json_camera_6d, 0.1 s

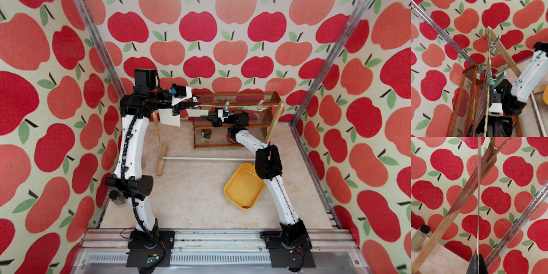R -11 -103 819, -95 -5 -31, 3 -100 8, 1. L -33 -134 614, 96 -6 29, 8 100 -4, 15. Camera 882, 1 -64 -77
{"right": {"position": [-0.011, -0.103, 0.819], "rotation": [0.314, -0.063, -0.947, 0.029, -0.997, 0.075], "gripper": 0.001}, "left": {"position": [-0.033, -0.134, 0.614], "rotation": [0.282, -0.061, -0.957, 0.078, 0.996, -0.041], "gripper": 0.015}}

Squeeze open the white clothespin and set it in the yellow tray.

{"right": {"position": [-0.012, -0.102, 0.822], "rotation": [0.313, -0.073, -0.947, 0.024, -0.996, 0.084], "gripper": 0.000}, "left": {"position": [-0.033, -0.135, 0.620], "rotation": [0.283, -0.063, -0.957, 0.074, 0.996, -0.044], "gripper": 0.009}}
